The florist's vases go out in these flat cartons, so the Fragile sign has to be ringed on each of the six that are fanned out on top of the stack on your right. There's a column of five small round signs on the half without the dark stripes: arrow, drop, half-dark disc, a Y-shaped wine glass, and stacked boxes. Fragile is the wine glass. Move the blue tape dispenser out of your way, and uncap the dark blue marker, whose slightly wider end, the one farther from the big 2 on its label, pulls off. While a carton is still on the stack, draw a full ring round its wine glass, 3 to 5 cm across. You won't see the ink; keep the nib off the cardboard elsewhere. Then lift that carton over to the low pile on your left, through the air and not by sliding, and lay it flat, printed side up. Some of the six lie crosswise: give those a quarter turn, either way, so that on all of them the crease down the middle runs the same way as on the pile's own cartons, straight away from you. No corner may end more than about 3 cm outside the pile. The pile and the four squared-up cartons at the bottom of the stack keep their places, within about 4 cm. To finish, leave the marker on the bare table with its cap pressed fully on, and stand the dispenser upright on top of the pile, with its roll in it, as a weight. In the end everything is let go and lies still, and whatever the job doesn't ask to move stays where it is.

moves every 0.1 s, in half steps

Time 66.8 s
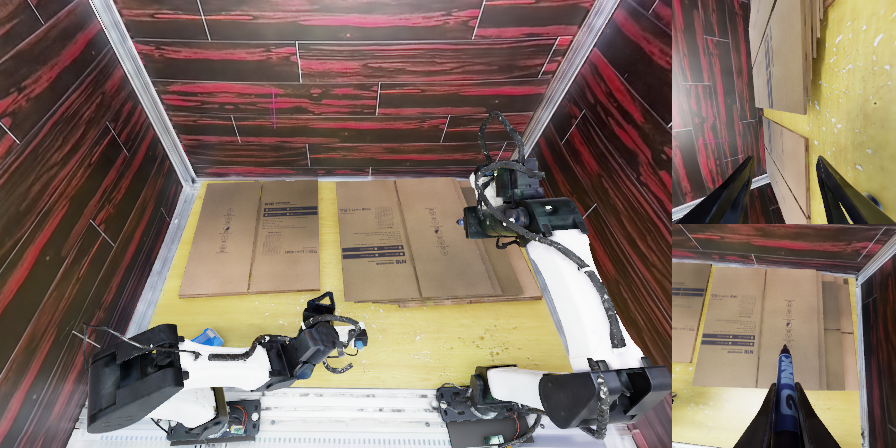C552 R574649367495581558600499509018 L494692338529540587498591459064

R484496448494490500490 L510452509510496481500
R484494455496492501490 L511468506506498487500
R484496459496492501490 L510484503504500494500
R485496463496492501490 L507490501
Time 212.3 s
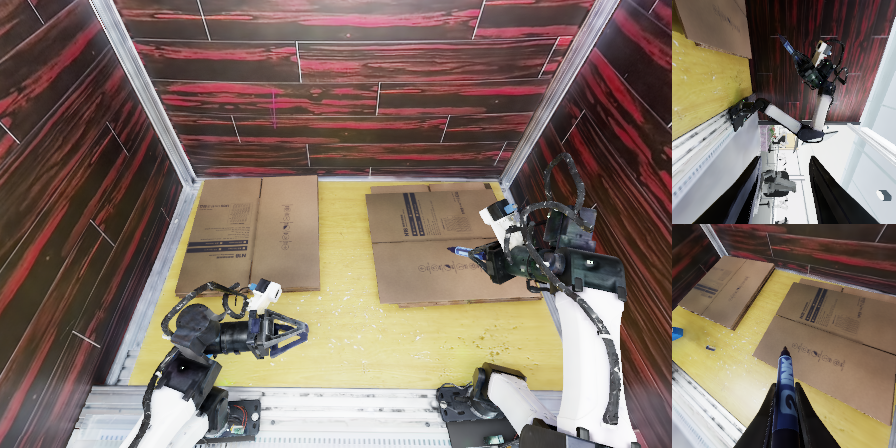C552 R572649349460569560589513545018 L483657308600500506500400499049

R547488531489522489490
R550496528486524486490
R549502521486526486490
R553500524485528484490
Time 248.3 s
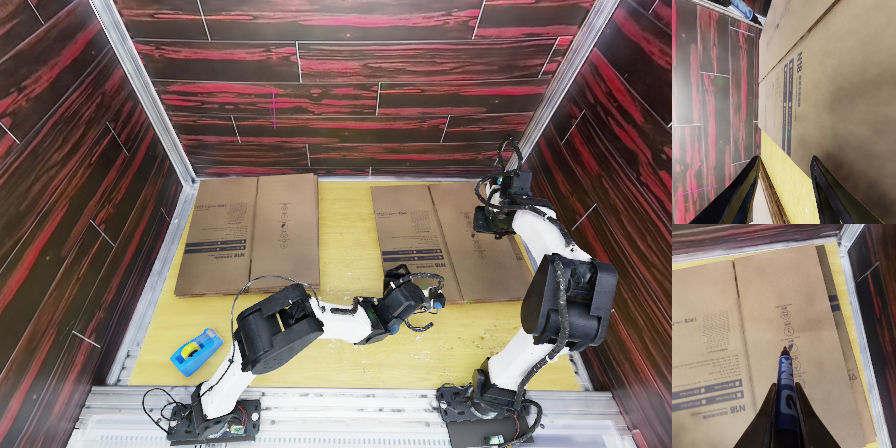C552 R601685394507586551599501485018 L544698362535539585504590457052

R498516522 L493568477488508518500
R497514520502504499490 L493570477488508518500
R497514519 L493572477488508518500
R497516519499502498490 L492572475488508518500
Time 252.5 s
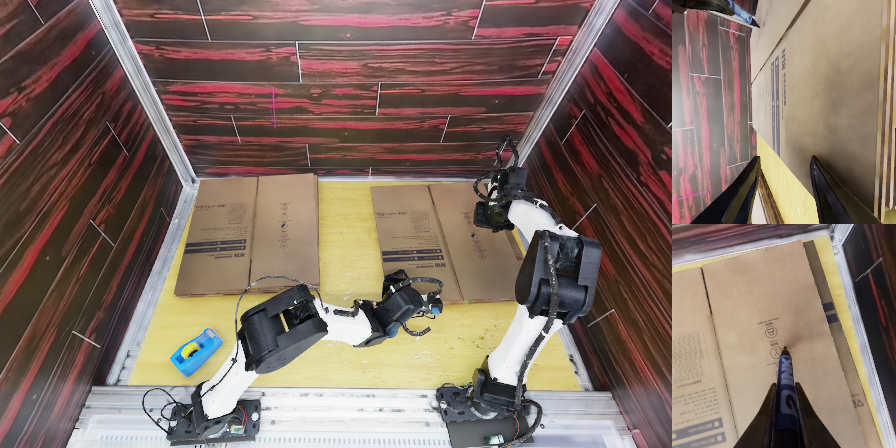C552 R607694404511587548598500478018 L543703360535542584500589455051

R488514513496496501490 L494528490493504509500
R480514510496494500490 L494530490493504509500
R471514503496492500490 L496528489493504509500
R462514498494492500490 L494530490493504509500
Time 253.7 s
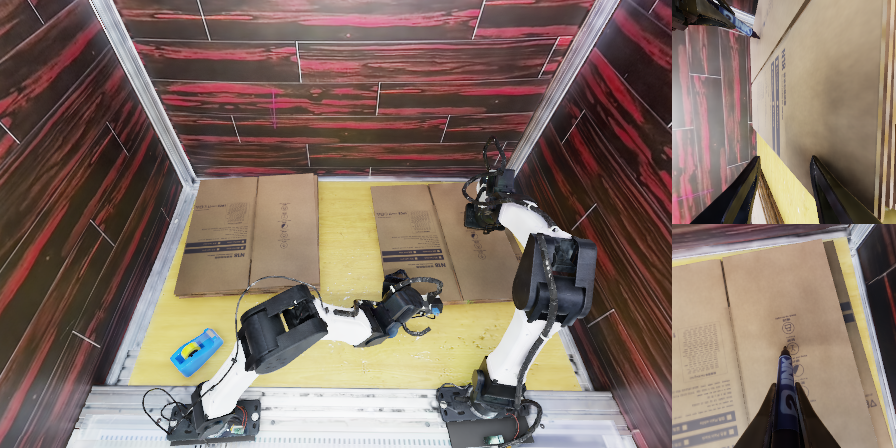C552 R600694402510587549599499483018 L543703360535542584500589455051

R512506444491504504490 L494530490493504509500
R520506447491506504490 L494528490493504509500
R530506456493508503490 L494528490493504509500
R537508464493510503490 L494528490493504509500
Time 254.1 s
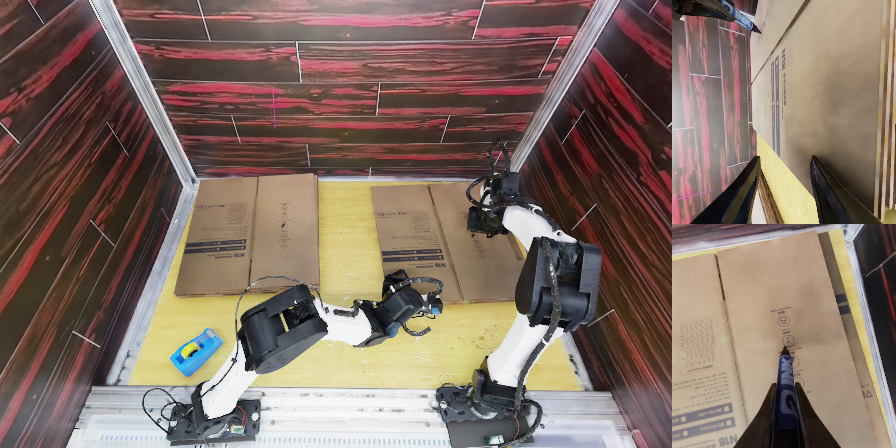C552 R602694399509587548598500481018 L543703360535542584500589455051

R538508476494510502490 L494528490493504509500
R537506485494510502490 L494528490493504509500
R532498498498508501490 L494530490493504509500
R527490513500506500490 L494528490493504509500
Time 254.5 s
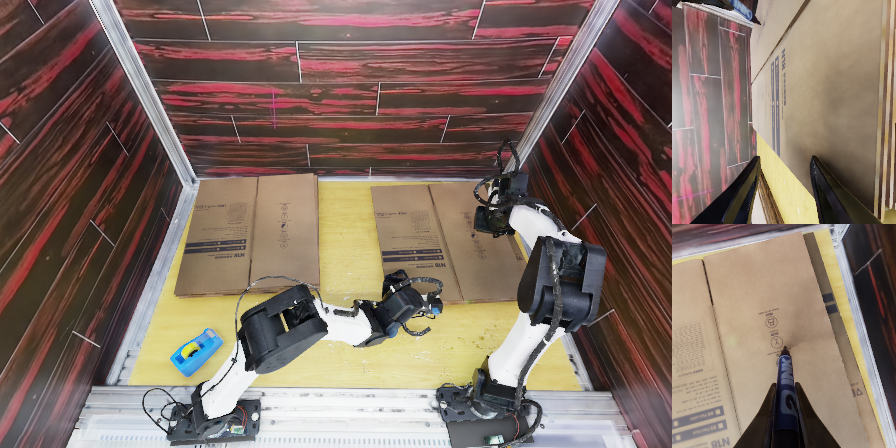C552 R606693400511587548597500478018 L543703360535542584500589455051

R519474514504504499490 L497498493496502506500
R515462505507502497490 L500468494497502503500
R507434486 L489444483500500500500
R504404473502498499490 L478424472503498497500
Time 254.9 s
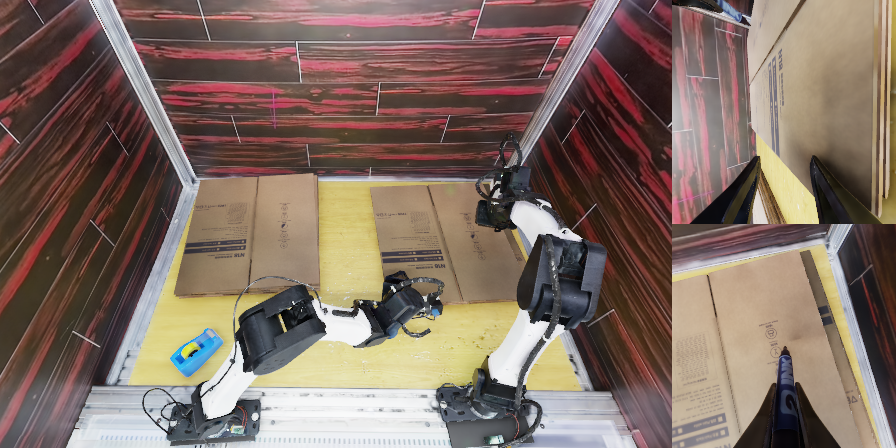C552 R607689402511586550597500478018 L542703358535545582496588453051

R495388455504494499490 L458418461508494493507
R488390438506490498490 L447412459514490486507
R481416421500486500490 L439406462518484480500
R475440415496482501490 L438402464521480477507
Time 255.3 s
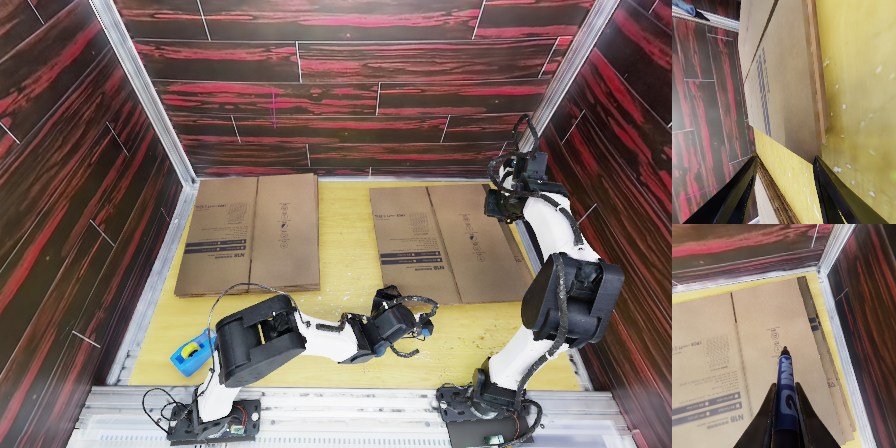C552 R605672397511583555598499482018 L534703346534549580488587452059

R473456412494480502490 L439394471524478473507
R469462407494480502490 L441382476528476467500
R477476425493484503490 L468364502529474458500
R484492450493490503490 L494358524528476452500
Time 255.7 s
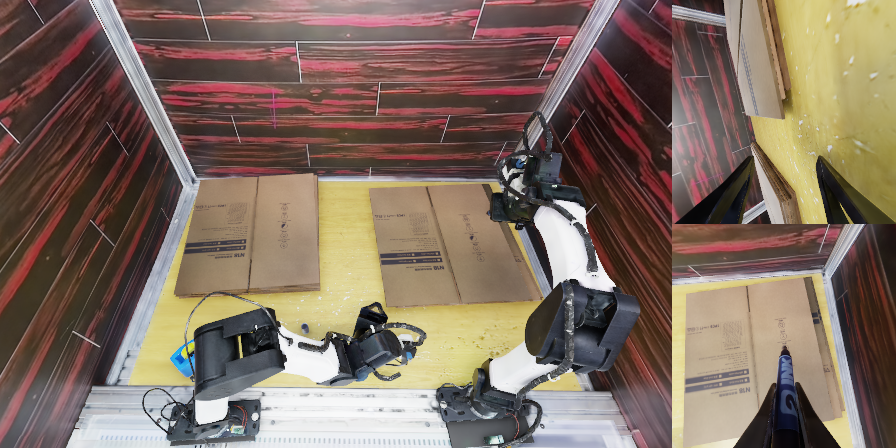C552 R602664388507582557599499489018 L523705336531550581482587454064

R483492447493488503490 L511366539524476452500
R476478430494484502490 L511376539523478454500
R470462415496480501490 L513378538523480454500
R467450408499478503490 L513378538521480455500
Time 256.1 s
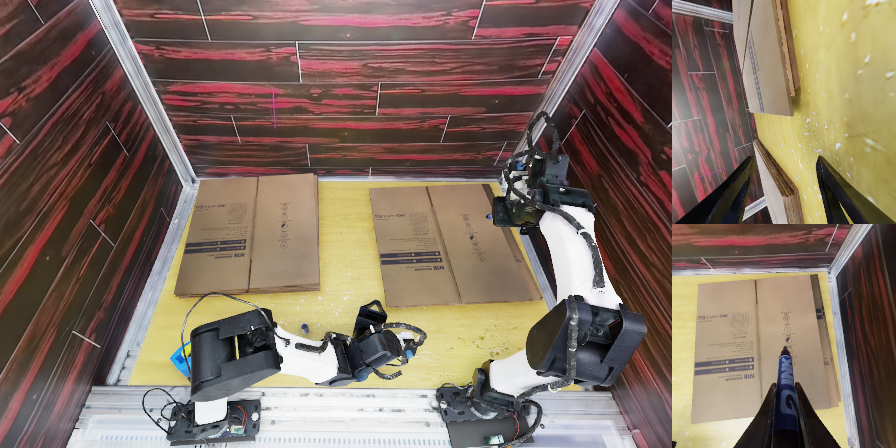C552 R599659381503582557600499496018 L523701337530546583486589456064

R465456406497478503490 L514386535520482458500
R467466412495478504490 L515406526516486464500
R473478431494482502490 L514434520512490471500
R476478441495486504490 L512462514508494482500
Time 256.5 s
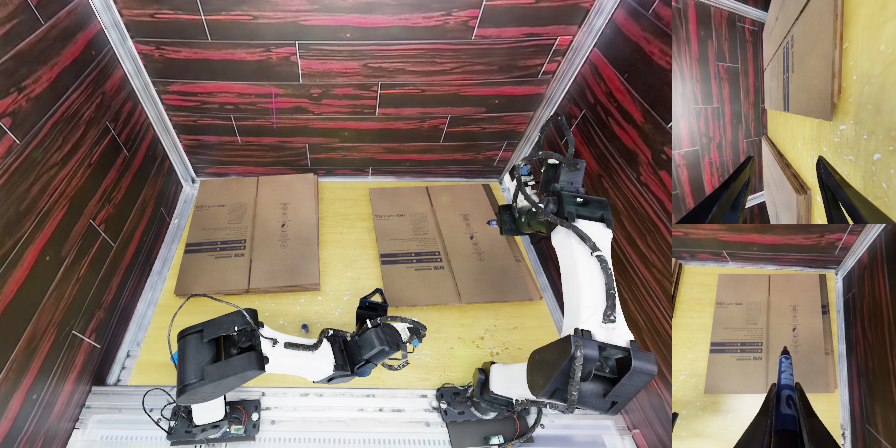C552 R595653371498582557600499504018 L525690340531536588501592462064

R479476448497486503490 L507482508504498490500
R480474450499488503490 L506492504
R481474454501488502490 L504498500
R483478457501490502490
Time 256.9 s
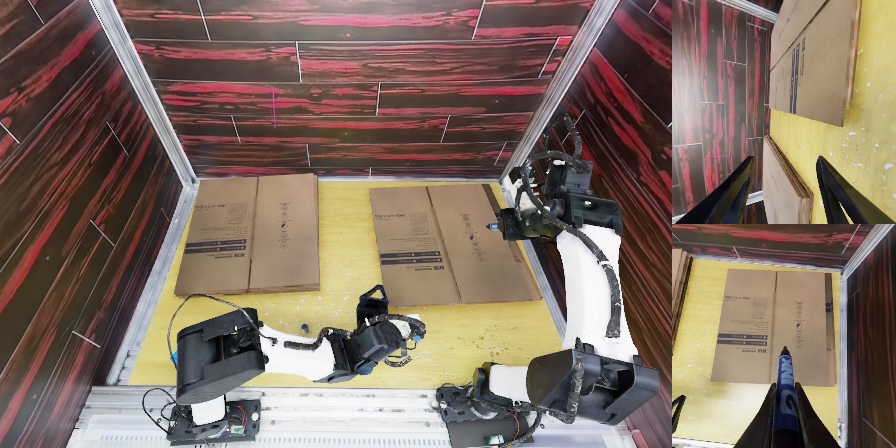C552 R593650366496583556600499509018 L525688341532533589506593463064

R485482463501492502490 L502504499
R489484466499492503490 L502506499
R489484468499494503490 L501506497
R489482468501494502490 L501506497
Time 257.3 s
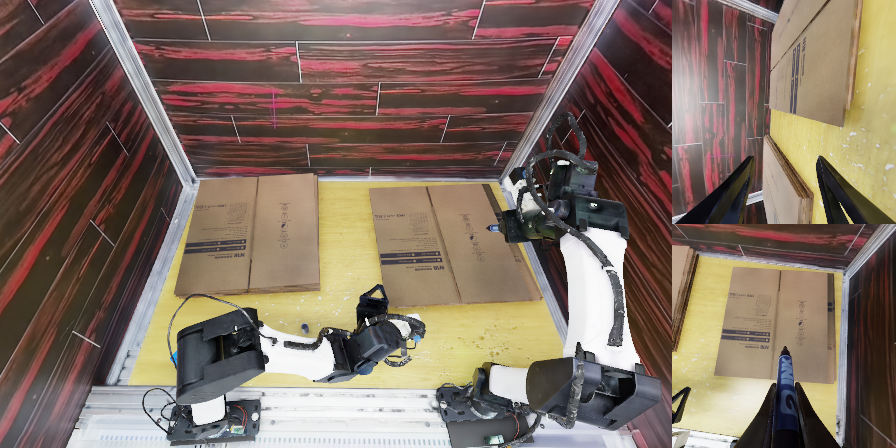C552 R592648363494583556599499512018 L525688341531533589506593463064

R487486468501494504490 L501506497
R489488472501494504490 L501506497
R491490478 L501506497
R493492481 L501504497
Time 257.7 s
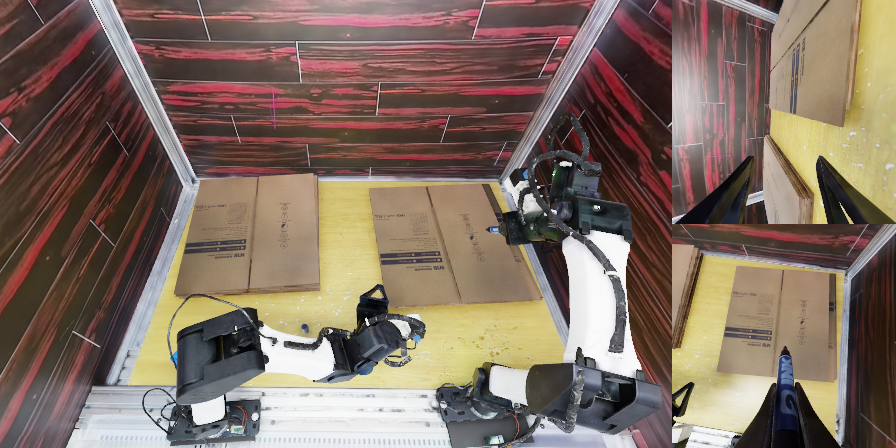C552 R591647362493583556599499513018 L525688341532533589505593463064

R495494483 L501504497
R496494484 L499504498
R496494484 L499504498
R495494487 L500504500
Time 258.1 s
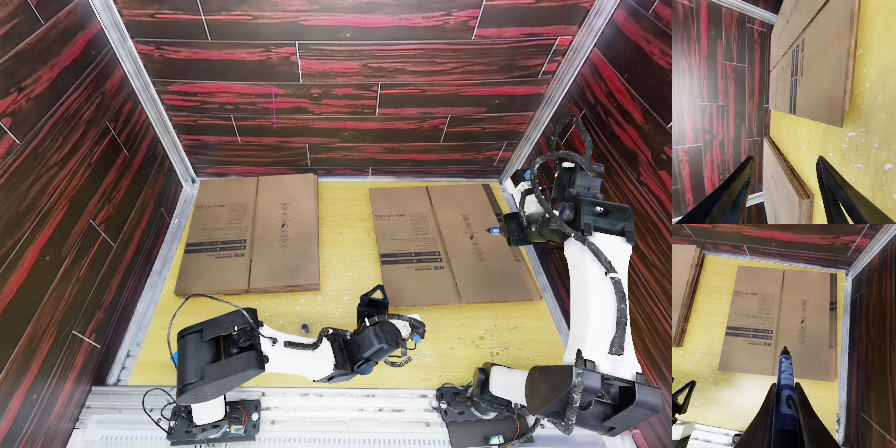C552 R591646361492583556599500514018 L526688341532533589505593463064

R496496491
R498500494
hold
hold
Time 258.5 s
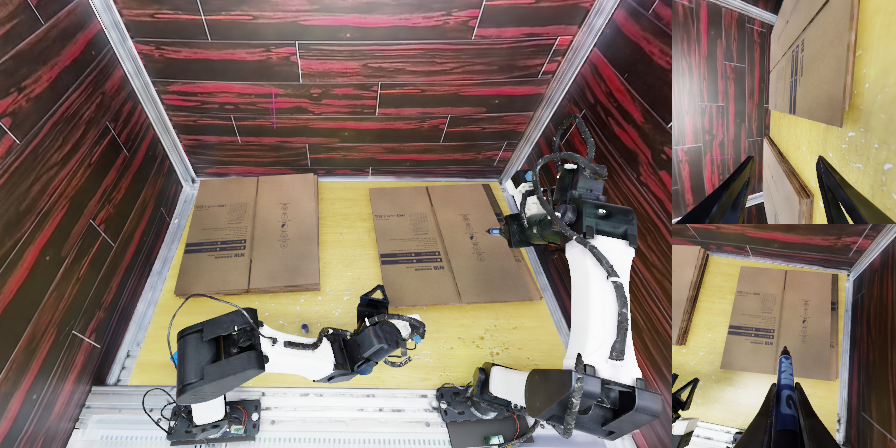C552 R590646360491582556599500515018 L526688341532534589505593463064

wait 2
L503532503499492507500
L509558507496486510500
L512574508495482515500
L503558507498482512500
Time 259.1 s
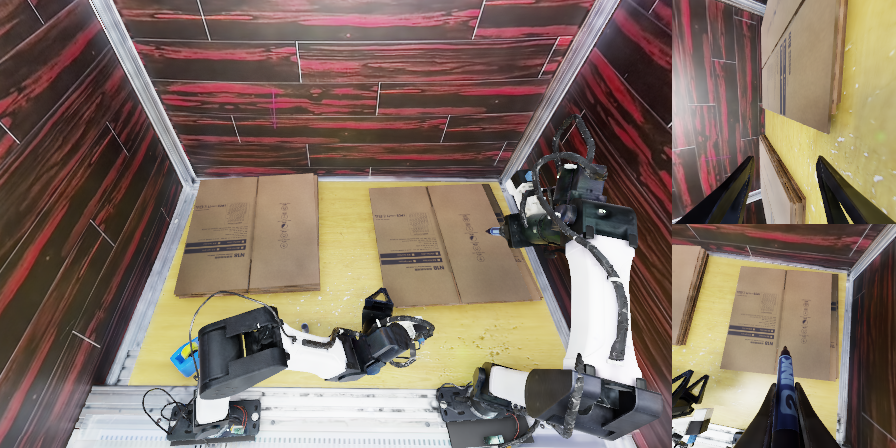C552 R590646360491582556599500515018 L528696342527537589501592461064

L495544504500484506500
L495532504501486502500
L498532501502490499500
L498532501503492501500
